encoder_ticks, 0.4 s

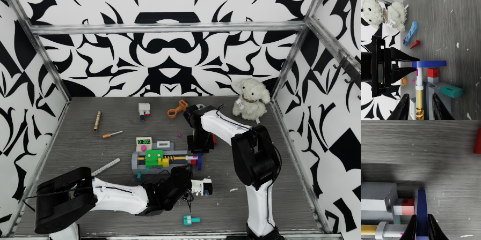R joints 27 117 90 -64 0 24, 347 -131 66, 0 0 -100, 4 -100 0, 14. L joints -69 104 50 23 -35 55, 249 -87 103, 77 -45 -45, -50 1 -87, 28. Camera -130 -47 861, 64 -1 -77, -1 -100 0
2352,3375,3073,1324,2052,2327,14,1268,3234,2614,2307,1649,2677,28

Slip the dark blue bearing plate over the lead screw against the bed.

2353,3383,3091,1311,2048,2344,0,1268,3234,2614,2307,1649,2677,28
